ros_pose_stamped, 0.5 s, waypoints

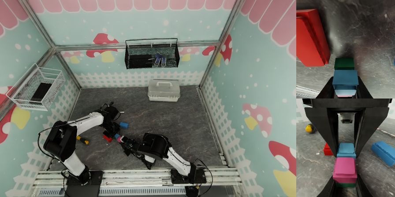R 214 108 18, 57 79 -24, 81 -59 0, 31. L 246 148 42, -13 -20 -97, 80 -61 2, 31. Camera -100 -79 898, 62 0 -79, -1 -100 -1
right_pose: {position: {x: 0.2138, y: 0.1079, z: 0.0183}, orientation: {x: -0.701, y: -0.357, z: -0.551, w: 0.280}}
right_gripper: {position: 0.0306}
left_pose: {position: {x: 0.2460, y: 0.1481, z: 0.0420}, orientation: {x: 0.890, y: 0.439, z: -0.102, w: 0.062}}
left_gripper: {position: 0.0310}

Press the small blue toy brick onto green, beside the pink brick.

right_pose: {position: {x: 0.2138, y: 0.1079, z: 0.0183}, orientation: {x: -0.701, y: -0.358, z: -0.548, w: 0.281}}
right_gripper: {position: 0.0000}
left_pose: {position: {x: 0.2440, y: 0.1482, z: 0.0340}, orientation: {x: 0.891, y: 0.439, z: -0.104, w: 0.059}}
left_gripper: {position: 0.0000}
